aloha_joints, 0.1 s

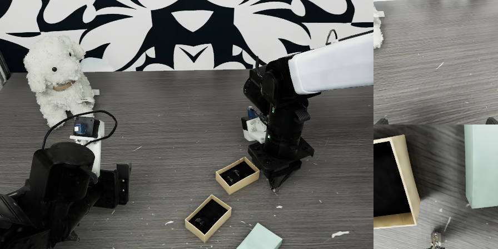R joints 25 109 73 -55 0 0, 307 -167 30, -1 -1 -100, 42 -91 1, 7. L joints -42 74 16 30 -32 -15, 292 153 92, 90 -12 -42, -14 -99 -1, 76. Camera -138 -25 570, 75 5 -66, 3 -100 -4
[-0.735, 1.283, 0.282, 0.527, -0.551, -0.265, 0.84, 0.432, 1.907, 1.272, -0.958, -0.001, 0.003, 0.08]

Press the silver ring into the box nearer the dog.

[-0.735, 1.283, 0.282, 0.525, -0.551, -0.265, 0.84, 0.432, 1.903, 1.279, -0.970, -0.001, 0.003, 0.00]
